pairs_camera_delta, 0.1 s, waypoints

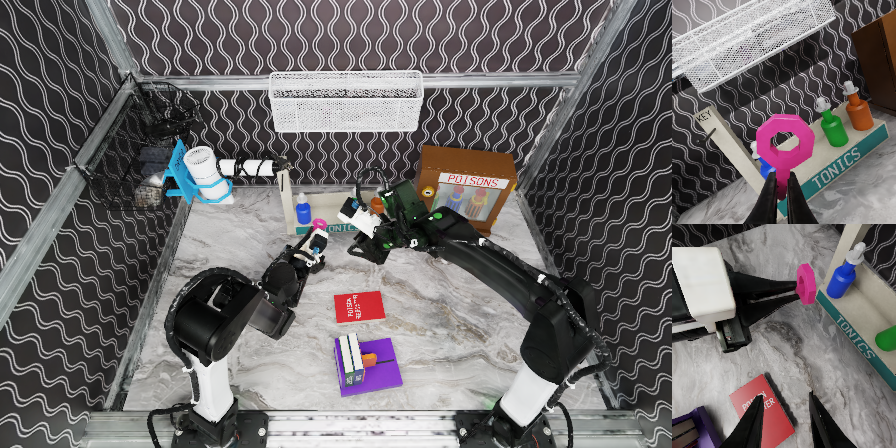R 48 50 826, -61 22 76, 45 -69 56, 34. L -60 22 893, 28 -81 52, 86 45 24, 8. Camera 888, -1 -62 -78

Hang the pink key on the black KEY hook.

R: position x=+5 y=-1 z=-8 rotation rx=+0.7 ry=+0.2 rz=+0.1 grip=+1 | L: position x=-33 y=-16 z=+4 rotation rx=+0.7 ry=+3.6 rz=-6.1 grip=-8
